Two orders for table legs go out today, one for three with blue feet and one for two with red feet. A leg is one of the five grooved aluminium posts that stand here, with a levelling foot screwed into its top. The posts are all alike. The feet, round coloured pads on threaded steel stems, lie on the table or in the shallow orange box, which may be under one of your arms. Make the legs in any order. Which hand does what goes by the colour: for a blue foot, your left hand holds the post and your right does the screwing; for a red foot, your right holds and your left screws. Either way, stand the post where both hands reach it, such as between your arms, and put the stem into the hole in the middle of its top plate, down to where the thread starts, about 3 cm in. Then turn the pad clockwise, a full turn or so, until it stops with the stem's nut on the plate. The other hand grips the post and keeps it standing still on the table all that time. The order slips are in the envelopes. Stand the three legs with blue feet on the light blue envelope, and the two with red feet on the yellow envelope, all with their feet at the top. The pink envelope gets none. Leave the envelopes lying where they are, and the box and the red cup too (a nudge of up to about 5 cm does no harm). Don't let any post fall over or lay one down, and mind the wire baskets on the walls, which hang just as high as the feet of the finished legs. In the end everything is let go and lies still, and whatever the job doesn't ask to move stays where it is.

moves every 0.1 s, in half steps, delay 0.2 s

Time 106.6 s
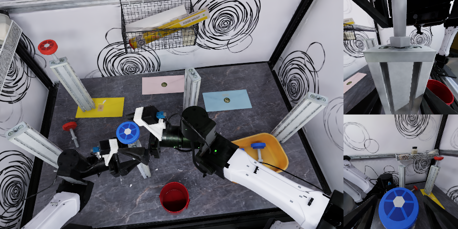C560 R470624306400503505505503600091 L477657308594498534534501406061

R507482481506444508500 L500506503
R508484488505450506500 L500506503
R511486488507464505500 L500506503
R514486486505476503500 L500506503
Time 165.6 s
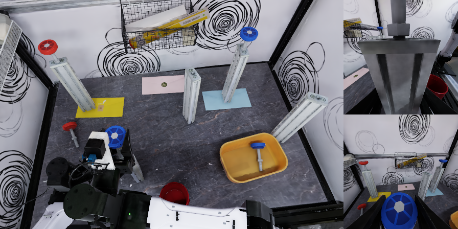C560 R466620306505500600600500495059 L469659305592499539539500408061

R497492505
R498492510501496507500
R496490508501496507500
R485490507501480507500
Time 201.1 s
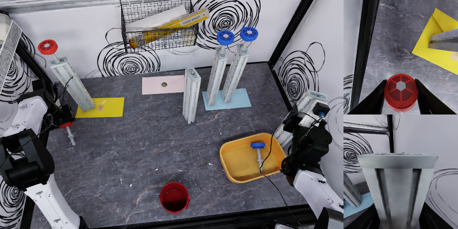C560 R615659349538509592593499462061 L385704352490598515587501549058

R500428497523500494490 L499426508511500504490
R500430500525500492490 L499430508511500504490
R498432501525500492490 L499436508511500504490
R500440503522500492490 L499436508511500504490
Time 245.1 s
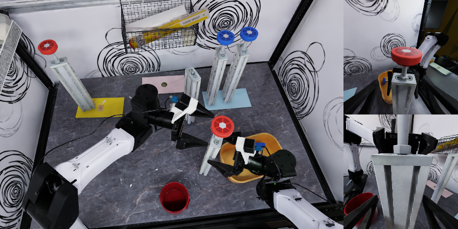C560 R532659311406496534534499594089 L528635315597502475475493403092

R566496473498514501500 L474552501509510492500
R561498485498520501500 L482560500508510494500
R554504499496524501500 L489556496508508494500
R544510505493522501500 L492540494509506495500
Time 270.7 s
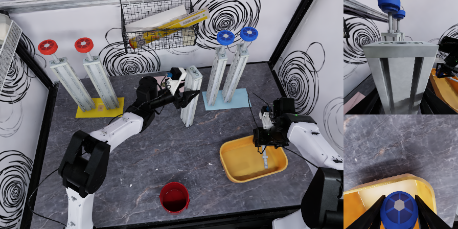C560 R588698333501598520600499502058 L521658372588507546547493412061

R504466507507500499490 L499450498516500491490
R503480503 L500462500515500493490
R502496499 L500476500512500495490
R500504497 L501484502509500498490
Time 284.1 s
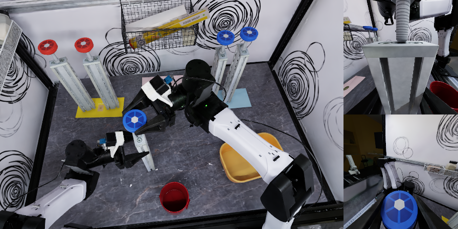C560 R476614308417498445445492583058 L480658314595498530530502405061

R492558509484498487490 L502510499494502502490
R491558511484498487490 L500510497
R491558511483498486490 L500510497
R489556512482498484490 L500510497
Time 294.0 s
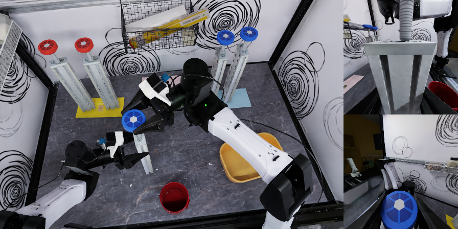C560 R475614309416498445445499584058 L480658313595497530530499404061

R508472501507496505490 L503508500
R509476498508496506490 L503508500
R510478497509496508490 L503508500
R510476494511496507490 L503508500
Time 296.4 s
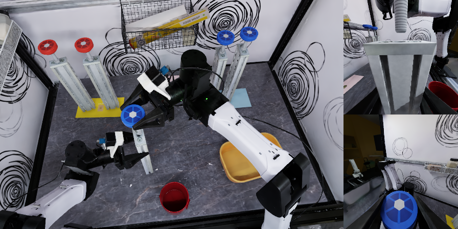C560 R475611310417499444444500583058 L480658313595497530530499404061

R498504501 L503508500
R498504501 L503508500
R498506501 L503508500
R500510500 L503508500
R500512500 L503508500
R500516500 L503508500
R500518500 L503508500
R498520501 L503508500
R498516501 L503508500
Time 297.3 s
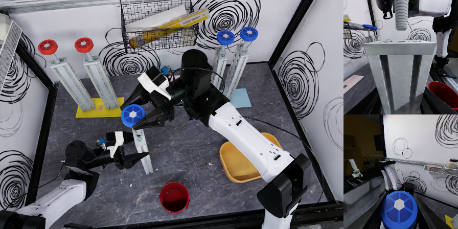C560 R475610310417499444444499583058 L480658313595497530530499404061

R498514501 L503508500
R500514503 L503508500
R498514501 L503508500
R498512501 L503508500
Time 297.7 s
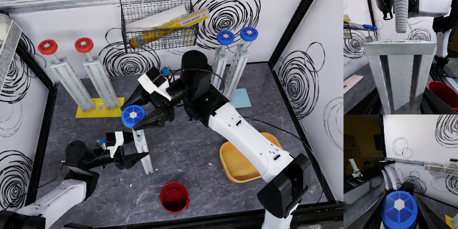C560 R475611310417499444444499583058 L480658313595497530530499404061

R500506500 L503508500
L503508500
L503508500
L503508500
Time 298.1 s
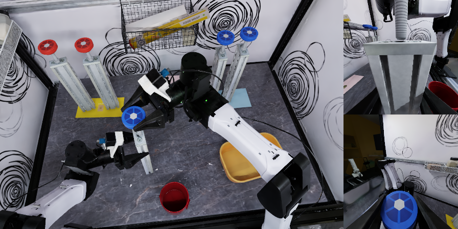C560 R475612310417499444444499583058 L480658313595497530530499404061

L503508500
R498500501 L503508500
R497500503 L503508500
R497502503 L503508500
R497504503 L503508500
R497506503 L503508500
R497510503 L503508500
R498518504 L503508500
R498524504 L503508500
R498526504 L503508500
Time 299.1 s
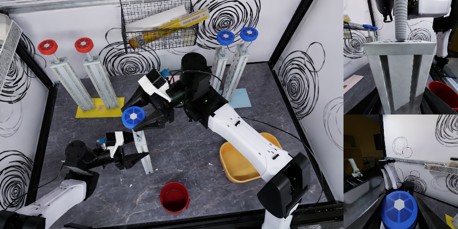C560 R475613310417499444444499583058 L480658313595497530530499404061

R497528503 L503508500
R495528504 L503508500
R495534507 L503508500
R494542508493498495490 L503508500
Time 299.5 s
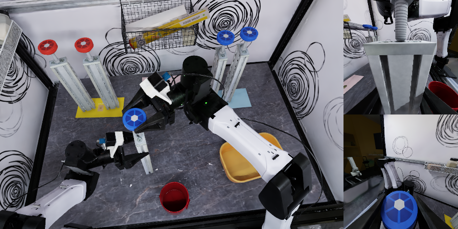C560 R476614309417499444444496583058 L480658313595497530530499404061

R492546509492498494490 L503508500
R491552511491498492490 L503508500
R490558513488500492490 L503508500
R489560515485500489490 L503508500
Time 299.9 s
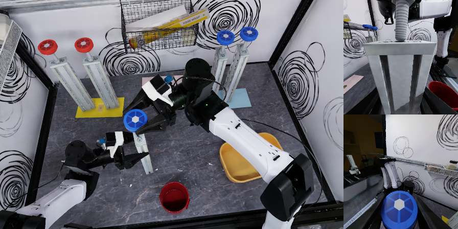C560 R476614309417498444445492583058 L480658313595497530530499404061

R487558516484498487490 L503508500
R484558518482498484490 L503508500
R484558518482498484490 L503508500
R484558518482498484490 L503508500
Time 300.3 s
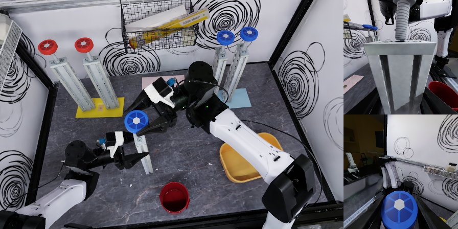C560 R477614308417498444445488583058 L480658313595497530530499404061

R485558520482498484490 L503508500
R485558520482498484490 L503508500
R485558520482498484490 L503508500
R484558518482498484490 L503508500
R490534516482498484490 L503508500
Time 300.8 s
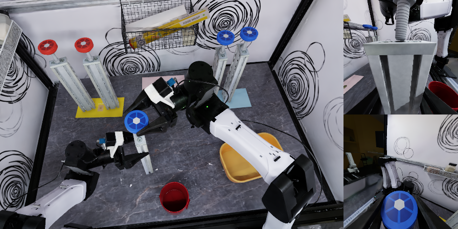C560 R477614308417498444445488583058 L480658313595497530530499404061

R497510515482498484490 L503508500
R497494515480498485490 L503508500
R496482514484498487490 L503508500
R493482514487498490490 L503508500
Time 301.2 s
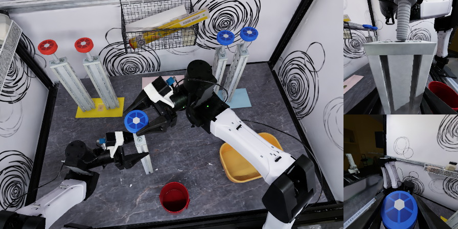C560 R477614308417498445445491583058 L480658313595497530530499404061

R489492515489498491490 L503508500
R481510518489498491490 L503508500
R475522521489498491490 L503508500
R475530521489498491490 L503508500
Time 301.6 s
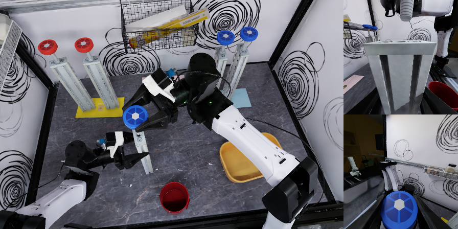C560 R477608307417498444445492583058 L480658313595497530530499404061

R480532520489498491490 L503508500
R484528518491500492490 L503508500
R486524517493500495490 L503508500
R486526514495500497490 L503508500
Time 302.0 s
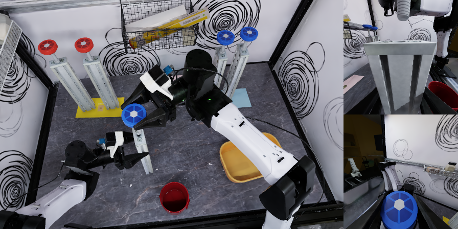C560 R476608309417499445445496583058 L480658313595497530530499404061

R486530514495500497490 L503508500
R488530513495500497490 L503508500
R489532512493500495490 L503508500
R489534512493500495490 L503508500
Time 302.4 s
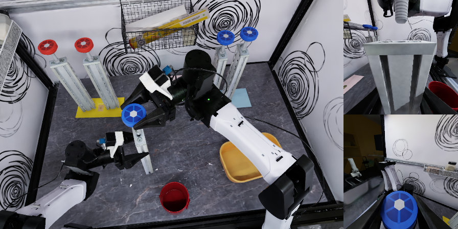C560 R476608309417499445445496583058 L480658313595497530530499404061

R489534512493500495490 L503508500
R491534511493500495490 L503508500
R491534511493500495490 L503508500
R491534511493500495490 L503508500
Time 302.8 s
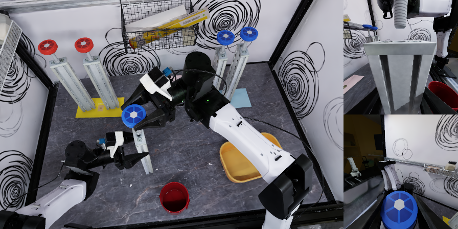C560 R476610309417498445445495583058 L480658313595497530530499404061

R491534511493500495490 L503508500
R492530509493500495490 L503508500
R491526508493500495490 L503508500
R491524508495500494490 L503508500
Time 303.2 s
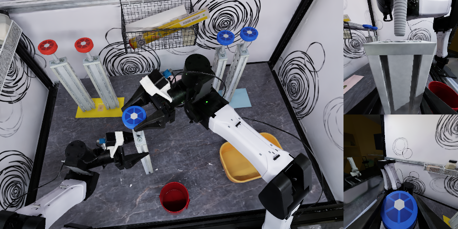C560 R476612309417498445445496583058 L480658313595497530530499404061

R492522509496500495490 L503508500
R491520508496500495490 L503508500
R492514506 L503508500
R492512506 L503508500
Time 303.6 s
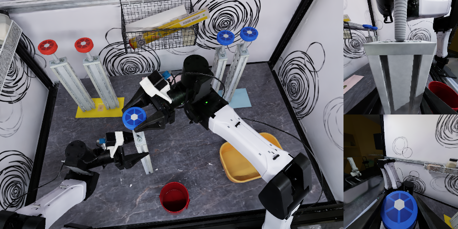C560 R476613310417499445445497583058 L480658313595497530530499404061

R492512506 L503508500
R495508504 L503508500
R497506503 L503508500
R498506501 L503508500
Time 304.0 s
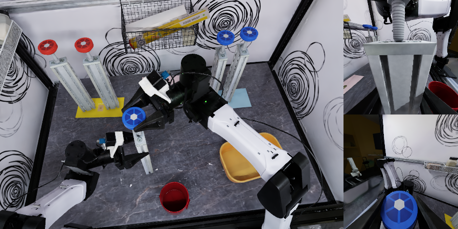C560 R475614310417499445445498583058 L480658313595497530530499404061

R498506501 L503508500
R498506501 L503508500
R498506501 L503508500
R498506501 L503508500
R498506501 L503508500
R498506501 L503508500
R498504501 L503508500
R498506501 L503508500
R498504501 L503508500
R498504501 L503508500
R498504501 L503508500
R498504501 L503508500
R498504501 L503508500
R498504501 L503508500
R499504498 L503508500
R499506496 L503508500
R502506493 L503508500
R502506490 L503508500
R503506487 L503508500
R504506486 L503508500
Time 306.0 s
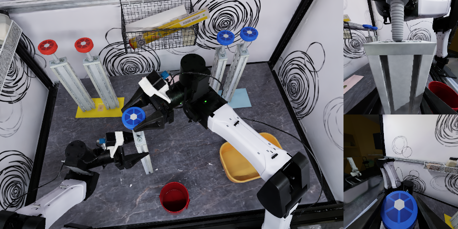C560 R475614310417499445445498583058 L480658313595497530530499404061

R503506487 L503508500
R503506487495500497490 L503508500
R502506490495500497490 L503508500
R502506490493500495490 L503508500
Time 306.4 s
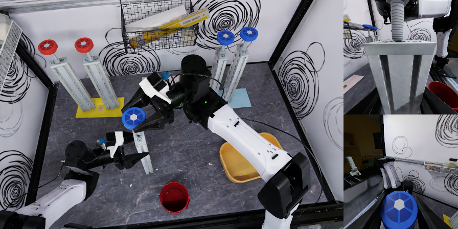C560 R475614310417499445445496583058 L480658313595497530530499404061

R502506490493500495490 L503508500
R502506490493500495490 L503508500
R502506490493500495490 L503508500
R502506490493500495490 L503508500
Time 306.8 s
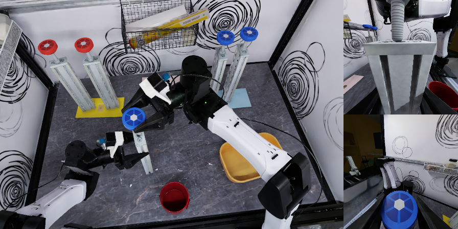C560 R475614310417499445445495583058 L480658313595497530530499404061

R502490499493500495490 L503508500
R500472506493500495490 L503508500
R500472506493500495490 L503508500
R503474500 L503508500
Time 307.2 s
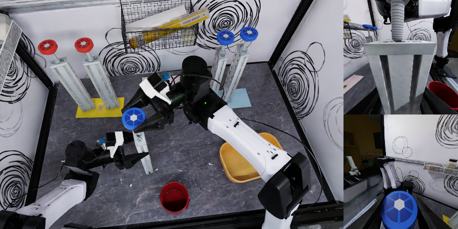C560 R475614310417499445445496583058 L480658313595497530530499404061

R509474492 L503508500
R511474491 L503508500
R511474491 L503508500
R512474490 L503508500
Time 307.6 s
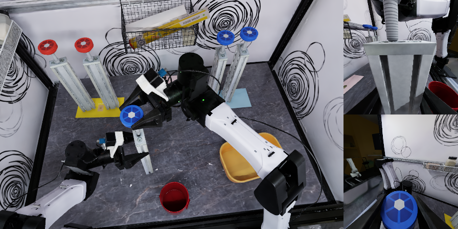C560 R474614312417499445445499583058 L480658313595497530530499404061

R512478490 L503508500
R512482490 L503508500
R511482491 L503508500
R511482491 L503508500
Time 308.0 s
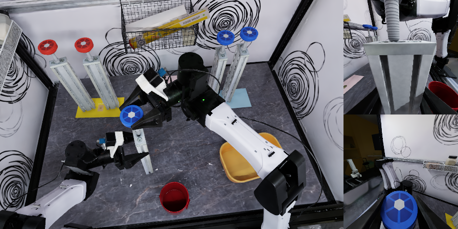C560 R474614312416499445445501584058 L480658313595497530530499404061

R511482491 L503508500
R511482491 L503508500
R511482491 L503508500
R511482491 L503508500
R511482491505498503490 L503508500
R508484491505498503490 L503508500
R506486492 L503508500
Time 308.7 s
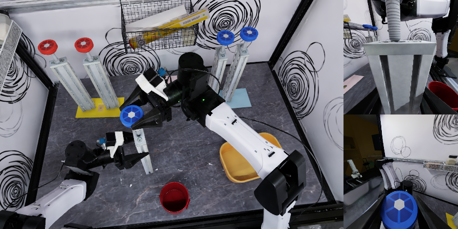C560 R474614312416499445445502584058 L480658313595497530530499404061

R505488493 L503508500
R503492497 L503508500
R502494499 L503508500
R500496500 L503508500
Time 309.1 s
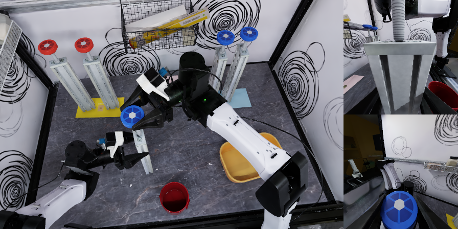C560 R474613311417499444444501583058 L480658313595497530530499404061

L503508500
L503508500
L503508500
L503508500
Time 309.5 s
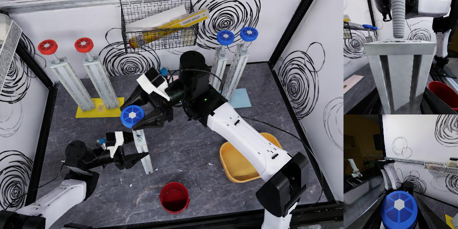C560 R475612310417499444444499583058 L480658313595497530530499404061

L503508500
R499502498 L503508500
R499502498 L503508500
R499504498 L503508500
R499504498 L503508500
R500504500 L503508500
R500504500 L503508500
R500504500 L503508500
R500504497 L503508500
R500504500 L503508500
R500504500 L503508500
R500504500 L503508500
R500506500 L503508500
R500504500 L503508500
L503508500
L503508500
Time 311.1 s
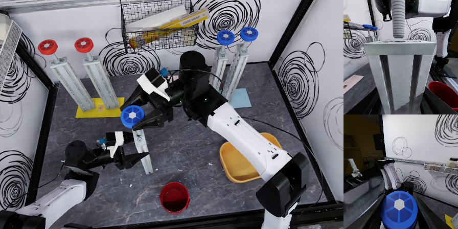C560 R475612310417499444444499583058 L480658313595497530530499404061

L503508500
R497502497 L503508500
R496502495 L503508500
R496502495 L503508500
R496500495 L503508500
R496498495 L503508500
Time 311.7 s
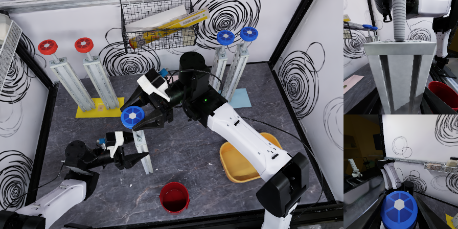C560 R475613310417499444444500583058 L480658313595497530530499404061

R496498495 L503508500
R497498497 L503508500
L503508500
L503508500
L503508500
L503508500
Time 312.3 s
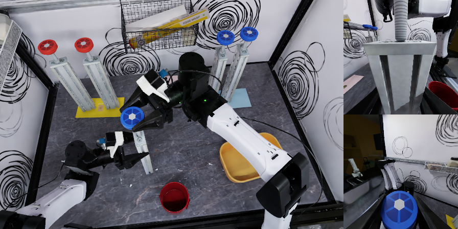C560 R474613310417499444444499583058 L480658313595497530530499404061

L503508500
L503508500
L503508500
R498502501 L503508500
R498506501 L503508500
R498510501 L503508500
R498514501 L503508500
R498520501 L503508500
R500522503 L503508500
R500526503 L503508500
R501528502 L503508500
R501526502 L503508500
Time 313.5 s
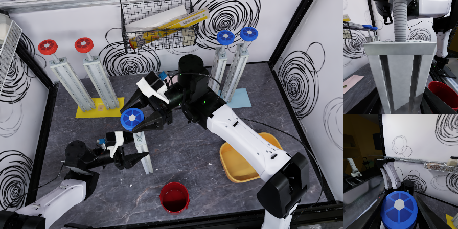C560 R474615310417499445445499583058 L480658313595497530530499404061

R501526504 L503508500
R503522503 L503508500
R503522503 L503508500
R503524503 L503508500
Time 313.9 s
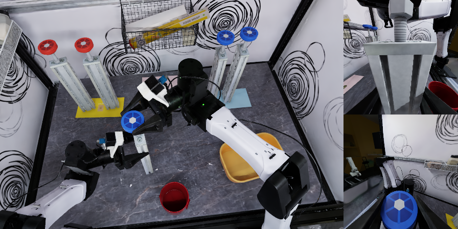C560 R474618310417499445445499583058 L480658313595497530530499404061

R503524503 L503508500
R503522503 L503508500
R501520504 L503508500
R501520504 L503508500
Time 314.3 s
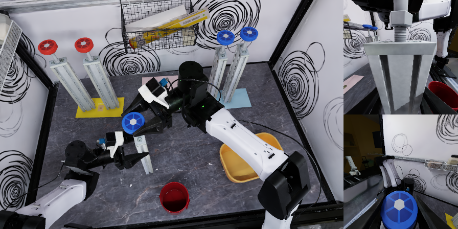C560 R474619309417499445445497583058 L480658313595497530530499404061

R501520504 L503508500
R501520504 L503508500
R501520504 L503508500
R500520506 L503508500
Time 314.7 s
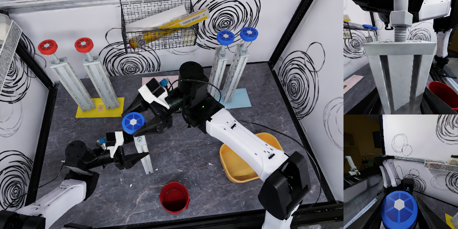C560 R474619309416499445445497584058 L480658313595497530530499404061

R500520506 L503508500
R500520506 L503508500
R498520504 L503508500
R501504504 L503508500
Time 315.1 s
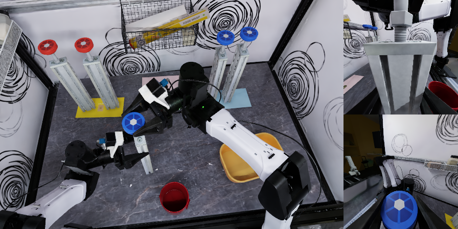C560 R474619309416499445445497584058 L480658313595497530530499404061

R504490505495498497490 L503508500
R503490503495498497517 L503508500
R503490500495498497517 L501508502
R501492502497498497514 L501508502
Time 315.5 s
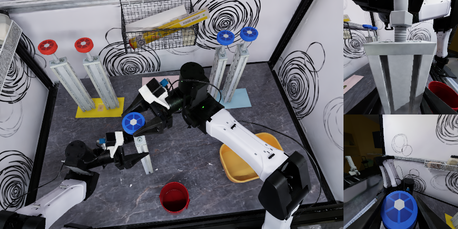C560 R474619309416499445445497584058 L480658313596497530530499404061

R500494503 L503508500
R500492506 L503508500
R500490506 L503508500
R500494506 L503508500
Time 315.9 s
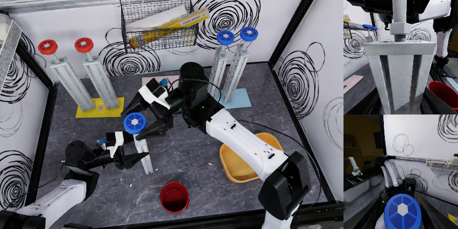C560 R475619309418499443443500583073 L480658313596497530530499404061

R500506506 L503508500
R500512506 L501508502
R500518506 L501508502
R501522507 L503508500
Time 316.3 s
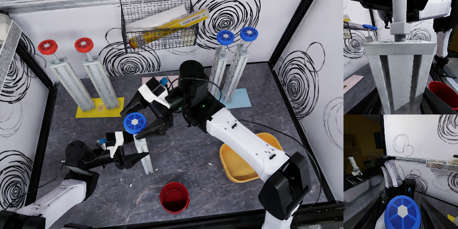C560 R475618309418499443444499583073 L480658313596497530530499404061

R501524507 L503508500
R500520506 L503508500
R500514506 L503508500
R500512506 L503508500
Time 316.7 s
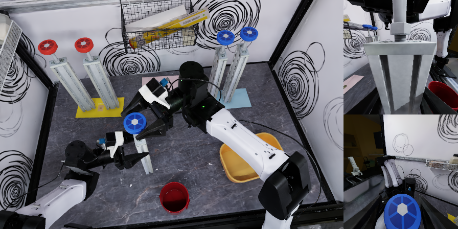C560 R475619309417499444444499583073 L480658313596497530530499404061

R500514506 L503508500
R500514506 L503508500
R498512504 L503508500
R500508503 L503508500
